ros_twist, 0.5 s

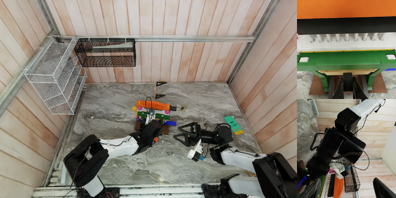R 211 -75 224, 11 99 10, -4 -10 99, 85. L 342 40 110, 85 -16 -50, -19 -98 -1, 14. Camera -123 71 887, 63 -2 -78, -2 -100 0

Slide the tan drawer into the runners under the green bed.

right_twist: {linear: {x: 0.045, y: -0.011, z: -0.068}, angular: {x: -0.17, y: 0.64, z: -0.06}}
right_gripper: {position: 0.085}
left_twist: {linear: {x: -0.001, y: -0.002, z: -0.001}, angular: {x: 0.00, y: 0.00, z: 0.01}}
left_gripper: {position: 0.027}
